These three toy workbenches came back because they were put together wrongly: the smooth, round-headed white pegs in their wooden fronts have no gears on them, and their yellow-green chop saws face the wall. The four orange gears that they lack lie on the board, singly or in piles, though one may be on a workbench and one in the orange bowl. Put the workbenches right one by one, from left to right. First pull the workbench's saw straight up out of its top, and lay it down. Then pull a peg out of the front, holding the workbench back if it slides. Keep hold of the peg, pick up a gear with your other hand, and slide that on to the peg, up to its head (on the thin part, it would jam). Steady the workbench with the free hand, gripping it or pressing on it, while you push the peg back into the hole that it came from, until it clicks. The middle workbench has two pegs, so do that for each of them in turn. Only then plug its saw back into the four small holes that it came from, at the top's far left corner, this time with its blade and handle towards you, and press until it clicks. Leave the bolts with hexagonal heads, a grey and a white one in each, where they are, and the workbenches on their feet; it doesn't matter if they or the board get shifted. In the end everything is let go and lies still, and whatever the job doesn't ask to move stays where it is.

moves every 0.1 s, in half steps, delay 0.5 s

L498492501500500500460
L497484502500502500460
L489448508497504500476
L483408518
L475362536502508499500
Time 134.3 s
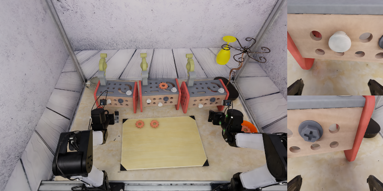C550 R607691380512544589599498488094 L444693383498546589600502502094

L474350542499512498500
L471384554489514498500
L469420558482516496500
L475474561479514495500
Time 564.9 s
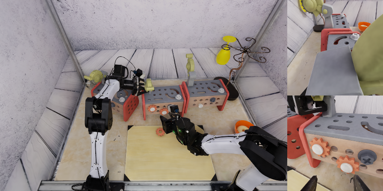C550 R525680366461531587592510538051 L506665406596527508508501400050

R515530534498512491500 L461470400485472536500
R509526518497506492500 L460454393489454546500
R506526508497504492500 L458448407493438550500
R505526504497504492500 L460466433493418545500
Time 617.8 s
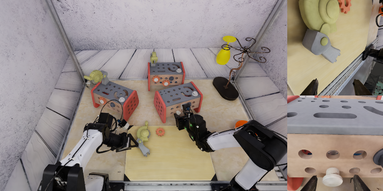C550 R548690377470533589595500532051 L487688326573568502568427495050

hold
hold
R500500500500500500460
R500500500500500500460
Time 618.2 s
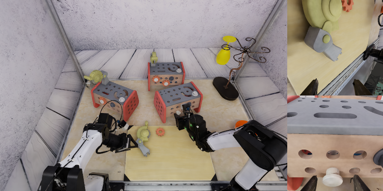C550 R548690377470533589595500532051 L486688325572569502569428495050

R500500500500500500476
R500500500500500500485
R500500500500500500485
R500500500500500500485
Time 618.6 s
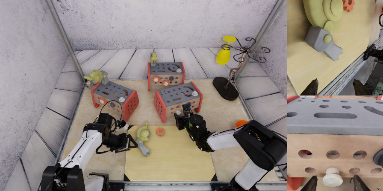C550 R548690377470533589595500532034 L486688325572570502570429496050

hold
hold
hold
hold
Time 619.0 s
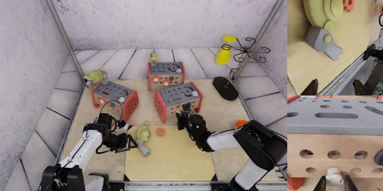C550 R548690377470533589595500532026 L486688325572570502570429496051

hold
R497500500 L500498503
L497488520506504501500
R496500501500502500490 L496478538511506502500
R488500504500506500490 L490458574522514506500
R482500506501508502490 L487446600529522509500
R472500509501512502490 L488436621540528513460
R464500509500514503490 L490434627546534515460
R457500509498518504490 L500436624549536519468
R453500510498520504490 L510436624549538519489
R451500511499520506490 L526442625546536518500
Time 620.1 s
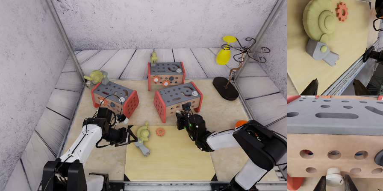C550 R547690377471533590595500531026 L485682334571570505570430488050

R451500514499522506490 L539446626544536519500
R451500514499522506490 L551456626539534519500
R449498515499522506490 L555464628539530519500
R450500517499522506490 L566484623539528519500
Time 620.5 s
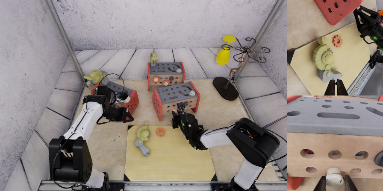C550 R542690379477533592597498525026 L484669357568572514571441461001

R449500518499522506490 L575502614539528519500
R452500519499522506490 L592532594542528519500
R453498517498520504490 L604554580545530521500
R461500514500518503490 L592570554542524519500
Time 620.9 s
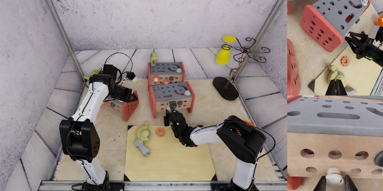C550 R532690383486533593599498515026 L492655383565572524565462435000

R465500513500516503490 L578574544541520515500
R474500509501512504490 L545568534529510509500
R479498505501510504490 L524554529522506506500
R487500500501508504490 L510526530518502501500
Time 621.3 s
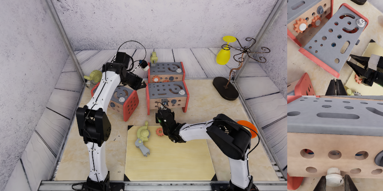C550 R524690387494533594600499507026 L503654397564571529558479422000

R490500500501506504490 L508516524516502501500
R493498498501504504490 L508514517510502500500
R495500496 L506514511508502501500
R495500496 L504512509506502501500
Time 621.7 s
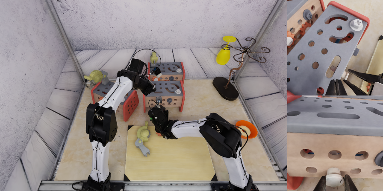C550 R518690390500533594600499500026 L515666400562572531550494414000

R495500496 L505514506
R495498496 L505512506
R495500496 L505512506
R495500496 L504512505
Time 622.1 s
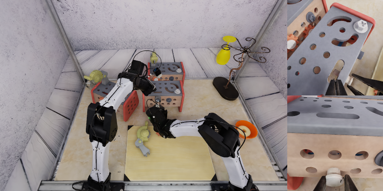C550 R517690390501534594600499499026 L515666402563570534550498413000

R496500495 L502512503
R498500497 L501508502
L501506502
L501506502
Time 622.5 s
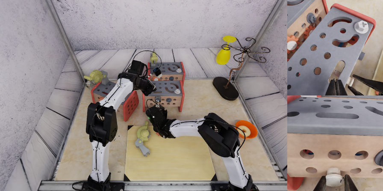C550 R517690390502533594600500498026 L515666402563570535550498413000

L500506500
L500506500
L500506500
L500506500
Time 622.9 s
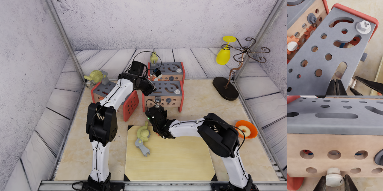C550 R517690390502533594600500498026 L515667403563569536550500413000

L500506500
L500504500
hold
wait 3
L502502499
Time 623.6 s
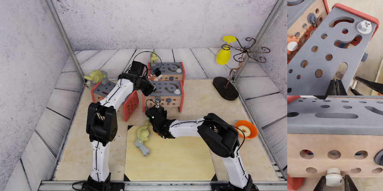C550 R517690390502533594600500498026 L515668403563569536550500413000

L502508499
L503514500
L504522502
L505524504
L505524504
L502534499495500504500
L501544494492498506500
L484580482479494515500
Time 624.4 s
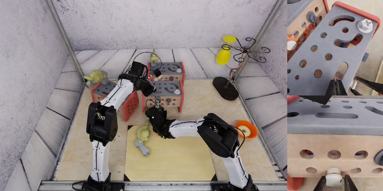C550 R517690390502533594600500498026 L515669403562570535550499413000

L468622467465492526500
R490502487499498498490 L440664462457484539500
R479506475496494495490 L415704459448478551500
R464512452493488498490 L397718475453470557500
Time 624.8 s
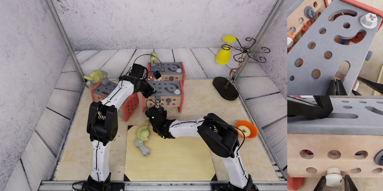C550 R517690390502533594600500498026 L515672403562570535550499413000

R448518429490482500490 L378732491456464565500
R432524408486476505490 L365724520469456565500
R419528388483472510490 L352712552481450569500
R414532377481470514490 L346700562487446567500
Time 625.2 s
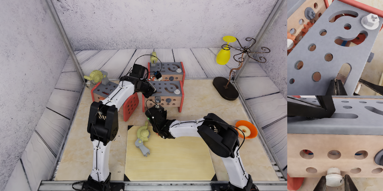C550 R517690390502533594600501498026 L516673404562570536550500413000

R408534369478466517490 L342694572493444568500
R419536398475468523490 L351698551482448563500
R500500500500500500490 L500500500500500500500
R500500500500500500490 L500500500500500500500
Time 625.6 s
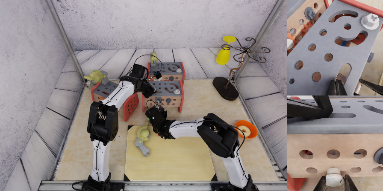C550 R517690390502532595600507496026 L516673404562570536550500413000

R504494505 L497506502
R494500492 L492508503
R497500492 L492508503
R508502504 L492508503
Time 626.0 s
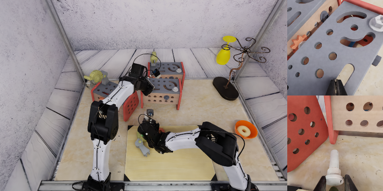C550 R501695370482538591598513514026 L514672411558568545554509417000

R512502509 L492508503
R512502509 L492508503
R517496510 L492506503
R524492512499500498490 L494502502
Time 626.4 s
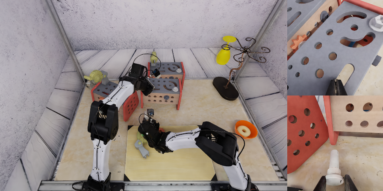C550 R500694370481537591598515515026 L514672411558568545554509417000

R554472522497494502490 L493488500
R583450531496488508490 L492474499
R609412533503480518490 L488450497
R615380531510472527490 L488426494
R616378516520464527490 L495418479498502501500
R614388505525458524490 L501420462496504501500
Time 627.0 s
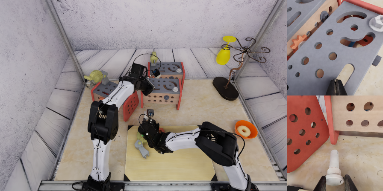C550 R503696370481539590598513515026 L513672411558568545555509417000

R608406492533454518490 L516456421486506505500
R604416483540450513490 L531480385482508509500
R577426473542454509490 L539502351481512512540
R551430467542456506490 L546510334481514512540
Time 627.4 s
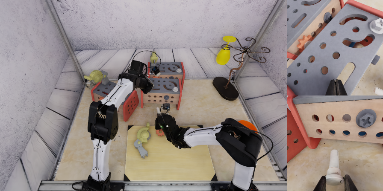C550 R523688375476539589597518518026 L512667411556569546556510418000

R511436472535464504490 L532520339484512512540
R491444477528472504490 L519532351487508512527
R484454485521480505490 L503546360488508514520
R490464490515488504490 L499550368491508514507
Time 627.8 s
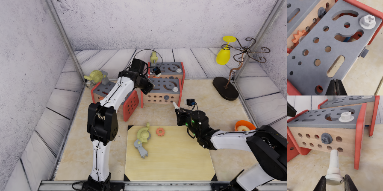C550 R548680376463529588592523531026 L513667402552576539554506416007

R497472492511492502490 L499542391497506510500
R498476494508494501490 L500536410499504506500
R498478494508496501490 L508528447
R499480496507496502490 L516522478506500495500
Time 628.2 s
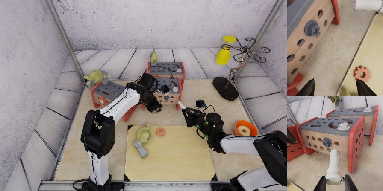C550 R553675373450517585586520547026 L517680372544587521545499411066

R500486497 L524512499508500491500
R500494497 L527506510510498490500
L525504507507498490500
L518504501502500493500
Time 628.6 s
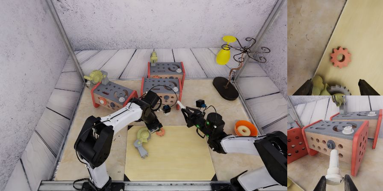C550 R552673373448515584585520549026 L515692356536592513542497409066

L514498499501500494500
L513492498
L512490496501500494500
L512490496
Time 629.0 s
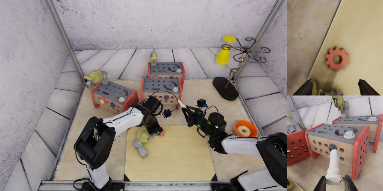C550 R552671372447513584584519551026 L517696355536592516542499409066

L511490494
L511490494
L506490495
L505492496
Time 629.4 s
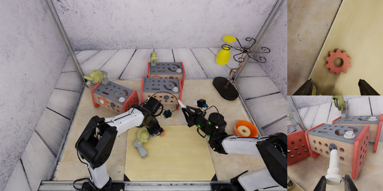C550 R552671372446513584584519551026 L517698355537592517542500409066

L503492498
L503492498
L503492498
L502492499
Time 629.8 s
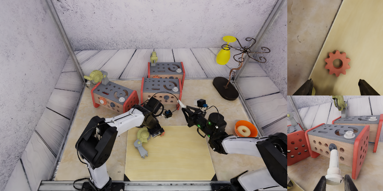C550 R552671372446513584584519551026 L518698355537591517542500409066

L500494500
L500494500
L500494500
hold
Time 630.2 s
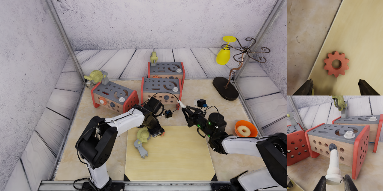C550 R552671372446513584584519551026 L519698355538591516542499409066

hold
hold
hold
L500504500
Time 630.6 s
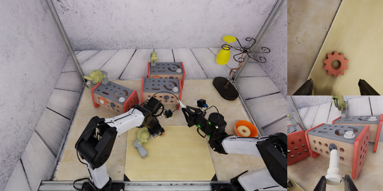C550 R552671372446513584584519551026 L519697355538591516542499409066

L500508500
L504518502
L508528504
L514538505501502502500
L515550506
L513558508
L509560508
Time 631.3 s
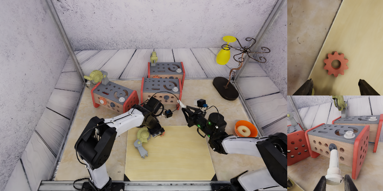C550 R552671372446513584584519551026 L519697355539591517542499409066

L507550510
L507544510
L507540510
L505540506
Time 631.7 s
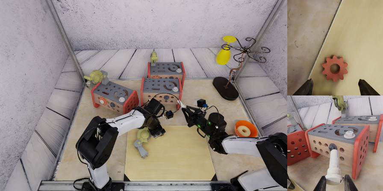C550 R552671372446513584584519551026 L521700355540590517540500408066

L501536504
L498532504499498506500
L497528502498498507500
L497528502498498507500
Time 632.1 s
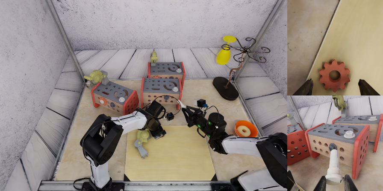C550 R552671372446513583584519551026 L522704356540590517540500408066

L495528504498498507500
L495528504498498507500
L495522504499498506500
L498510504
